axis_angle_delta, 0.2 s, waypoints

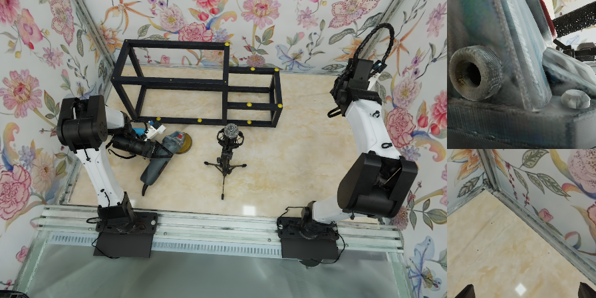R 396 -449 238, 59 -55 -60, -71 -70 -5, 81. L 241 195 46, -13 -93 -34, -31 -29 91, 79. Camera -155 -19 848, 48 1 -88, 3 -100 1

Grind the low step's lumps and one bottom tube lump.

right position: 0.1 0.9 0.1; rotation: 0.68 -0.14 0.72 1.3; gripper: 8.2
left position: -0.1 -0.1 1.6; rotation: -0.25 0.77 0.59 4.2; gripper: 8.7
